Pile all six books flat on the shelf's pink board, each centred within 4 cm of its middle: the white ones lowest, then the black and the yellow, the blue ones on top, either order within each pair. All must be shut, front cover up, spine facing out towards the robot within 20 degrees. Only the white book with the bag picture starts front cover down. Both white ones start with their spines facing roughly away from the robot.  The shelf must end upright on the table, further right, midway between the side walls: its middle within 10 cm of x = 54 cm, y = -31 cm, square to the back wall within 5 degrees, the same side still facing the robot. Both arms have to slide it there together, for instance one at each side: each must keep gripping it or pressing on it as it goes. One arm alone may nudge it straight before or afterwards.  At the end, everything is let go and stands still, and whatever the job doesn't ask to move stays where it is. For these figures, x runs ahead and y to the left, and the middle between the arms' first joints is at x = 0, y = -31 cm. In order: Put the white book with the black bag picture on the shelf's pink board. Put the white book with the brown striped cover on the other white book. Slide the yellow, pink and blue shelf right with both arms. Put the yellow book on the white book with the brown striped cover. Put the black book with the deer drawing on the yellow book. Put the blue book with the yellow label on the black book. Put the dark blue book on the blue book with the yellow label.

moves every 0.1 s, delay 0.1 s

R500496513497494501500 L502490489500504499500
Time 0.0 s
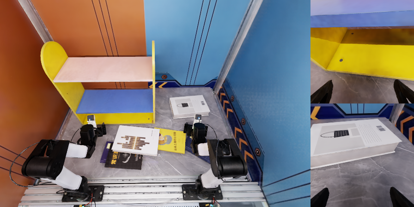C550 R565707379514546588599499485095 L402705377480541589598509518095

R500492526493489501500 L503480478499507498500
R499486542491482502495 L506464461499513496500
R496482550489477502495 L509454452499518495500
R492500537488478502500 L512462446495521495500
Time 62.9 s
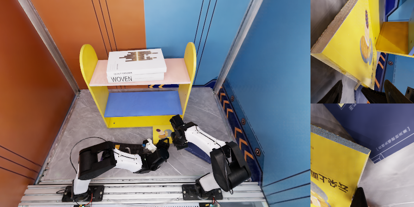C550 R532713345493598517528518406000 L517708345542543580521410538065

R489466550523502505500 L503498517
R489466550523502505500 L507495511501503499500
R492476534523502505500 L508489504503503492486
R495485517523502505500 L507485501504501486486
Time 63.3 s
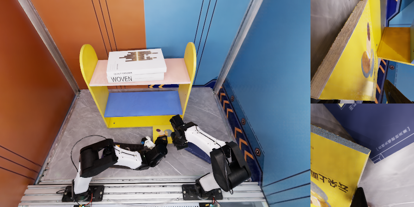C550 R532713345493598517528518406000 L514710351540544580520410539063

R497496501522502505500 L503484500505500481476
R501507485517502503500 L500484499505499479484
R501508487509502502500 L503485500505499482473
R501503496505502501500 L506485501504499486481
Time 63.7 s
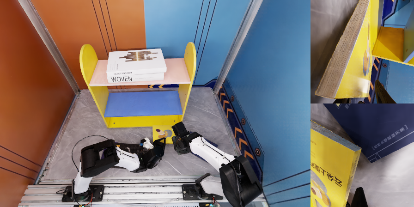C550 R533714341489594532527533410000 L513710350545537581510407537032

R513493507505503501500 L507486501504499490472
R528490506505502500500 L506488501503499492481
R541489502504501500500 L504494501502500497488
R544490497 L503499500501501499489
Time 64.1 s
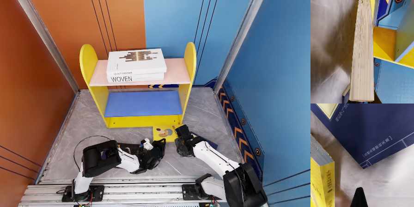C550 R538713341489593536522538410000 L514707350547530583500406534012

R542492492499495499500 L503484494501501499489
R541494490498493499500 L503470488
R539495489498492500500 L500446481
R539494490499492500500 L498423475502501499490
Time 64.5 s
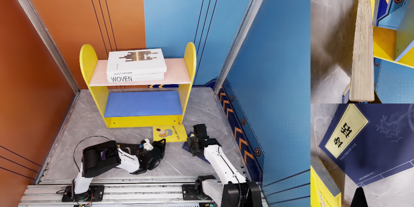C550 R555711341492592538518539410000 L514706348546531583501406534012

R522494493499491500500 L489399479506500497490
R506493498500490500500 L479384488510499494490
R495492502502491501500 L470380495512498495490
R496491505502494501500 L465380498513497497490
